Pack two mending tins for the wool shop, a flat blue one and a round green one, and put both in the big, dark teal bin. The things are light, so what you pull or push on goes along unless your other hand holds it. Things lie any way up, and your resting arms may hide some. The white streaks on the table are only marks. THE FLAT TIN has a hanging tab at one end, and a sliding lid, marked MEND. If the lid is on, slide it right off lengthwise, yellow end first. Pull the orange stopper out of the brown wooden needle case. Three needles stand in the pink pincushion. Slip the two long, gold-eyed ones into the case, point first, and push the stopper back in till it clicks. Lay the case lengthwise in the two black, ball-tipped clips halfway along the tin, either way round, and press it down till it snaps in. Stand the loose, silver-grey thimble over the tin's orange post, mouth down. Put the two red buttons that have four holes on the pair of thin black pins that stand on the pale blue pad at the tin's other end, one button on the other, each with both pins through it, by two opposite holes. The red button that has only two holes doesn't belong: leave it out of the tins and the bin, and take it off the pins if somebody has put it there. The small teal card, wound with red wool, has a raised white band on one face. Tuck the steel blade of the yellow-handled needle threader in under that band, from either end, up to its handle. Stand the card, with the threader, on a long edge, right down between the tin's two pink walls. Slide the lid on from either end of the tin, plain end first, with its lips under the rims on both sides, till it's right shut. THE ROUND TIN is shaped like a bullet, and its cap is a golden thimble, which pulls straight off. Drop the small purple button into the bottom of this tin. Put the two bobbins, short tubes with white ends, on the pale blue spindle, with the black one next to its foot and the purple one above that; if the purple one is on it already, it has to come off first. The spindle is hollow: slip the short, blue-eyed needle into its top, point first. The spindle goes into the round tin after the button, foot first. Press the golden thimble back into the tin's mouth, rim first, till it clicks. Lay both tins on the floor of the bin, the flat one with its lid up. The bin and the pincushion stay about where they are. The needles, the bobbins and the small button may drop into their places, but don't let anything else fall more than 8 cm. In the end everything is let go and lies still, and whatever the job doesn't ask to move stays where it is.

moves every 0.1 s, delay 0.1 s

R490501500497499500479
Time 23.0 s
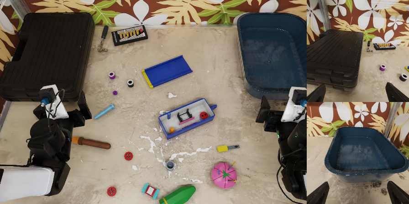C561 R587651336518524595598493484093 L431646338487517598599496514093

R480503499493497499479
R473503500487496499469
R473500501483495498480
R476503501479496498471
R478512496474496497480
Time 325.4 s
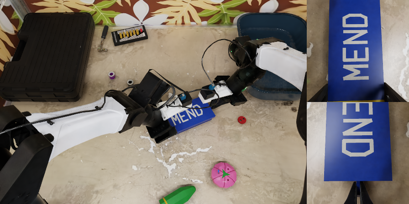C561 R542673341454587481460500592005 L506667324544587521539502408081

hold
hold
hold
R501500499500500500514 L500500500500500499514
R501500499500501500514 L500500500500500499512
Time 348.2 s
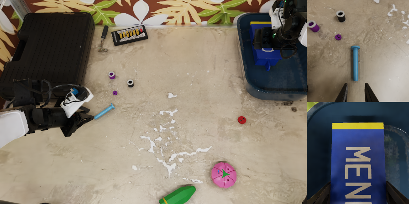C561 R593661397502585552600500496081 L444665331557572541558500419027

R501526497496500500490
R500524497496500500490
R500522496496500500490
R500520497497500500490
R500519497497500500514
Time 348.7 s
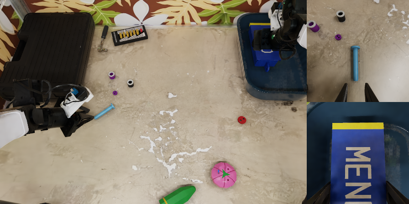C561 R593663397502586552600500496081 L444665331557572541558500419027

R500518497497500500512
R500514497497500500509
R500515494496500500500
R500515492495500500500
R500512492495500500500
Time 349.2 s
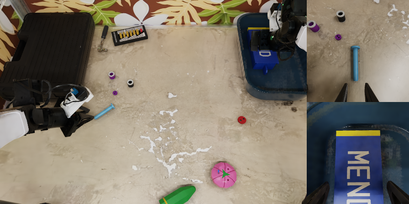C561 R593665398502586552600500496092 L444665331557572541558500419027

R500506495497500500500
R500502496
R500500497
R500500497
R500499498
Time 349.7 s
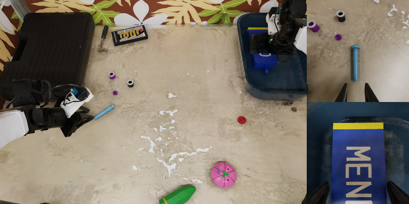C561 R593667397502587550600500496092 L444665331557572541558500419027

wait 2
R500498500
R500498500
R500498501
R500498501
R500497501
R500497501
R500488501 L506506504
R500480501 L511513507
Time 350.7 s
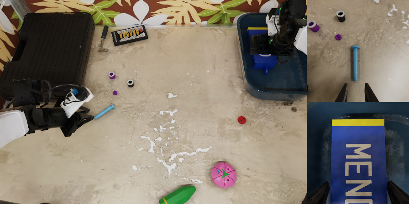C561 R593668396502587549600500496092 L444666331557572541559500419027

R500469501 L512518509501500499500
R500459503 L511520508
R500454502 L506517508
R500453499 L504514509503499500500
R501461486 L504509507503499501500
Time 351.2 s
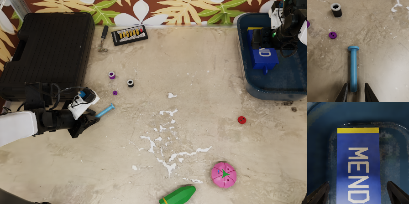C561 R593658396502587549600500496092 L447674333557572540559498419027

R502468476 L503505505
R503475471 L503501504
R503474478503501500500 L502500504
R502475490506500500500 L502501502
R503479494506500500500 L502501501
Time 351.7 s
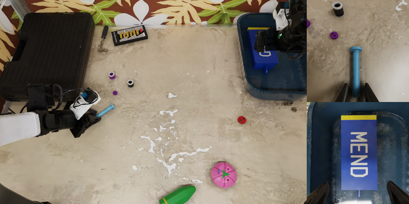C561 R592654386502589545600500496092 L448674334557571541559500419027

R503482495506500500500 L502501500
R503482495506500500500
R503481496506500500500
R504479497507500500500
R504479497507501500500
